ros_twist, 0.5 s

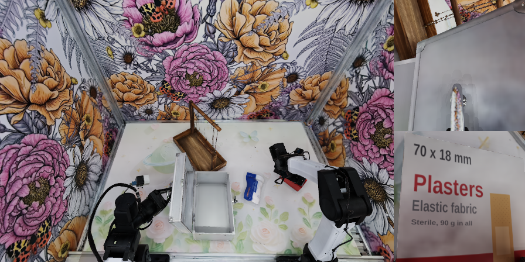R 368 -360 42, 23 -59 -77, -69 -66 31, 89. L 215 194 200, 71 -65 -27, -2 -40 92, 8. Camera -71 75 892, 64 3 -77, 2 -100 -3

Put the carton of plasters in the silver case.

right_twist: {linear: {x: -0.022, y: 0.006, z: 0.009}, angular: {x: 0.36, y: -0.30, z: 0.03}}
right_gripper: {position: 0.083}
left_twist: {linear: {x: -0.002, y: 0.001, z: -0.004}, angular: {x: 0.00, y: 0.02, z: 0.01}}
left_gripper: {position: 0.000}
